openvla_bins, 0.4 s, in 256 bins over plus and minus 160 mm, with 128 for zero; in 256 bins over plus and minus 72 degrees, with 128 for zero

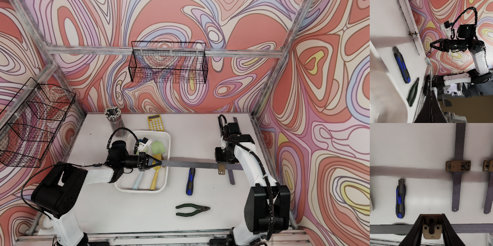R 174 179 864, -12 46 88, 99 8 10, 32. L -119 182 828, 99 7 11, 13 -45 -89, 1. Camera 910, 3 -64 -76

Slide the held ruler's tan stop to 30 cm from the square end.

128 127 128 128 128 129 70 129 128 128 129 128 128 0
